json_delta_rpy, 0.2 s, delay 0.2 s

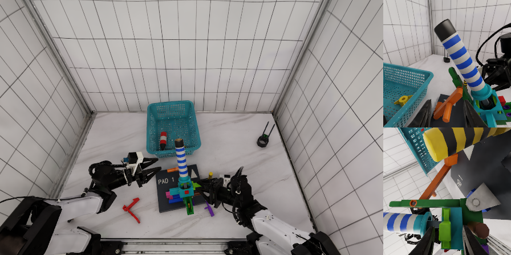R 213 -98 117, 46 83 -33, -50 -7 -86, 35. L 267 76 199, 42 -91 -1, -91 -42 2, 38. Camera -123 -60 886, 65 0 -76, 0 -100 0

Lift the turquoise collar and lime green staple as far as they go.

{"right": {"position": {"x": -0.1, "y": -0.3, "z": 0.1}}, "left": {"grip": 0.40}}
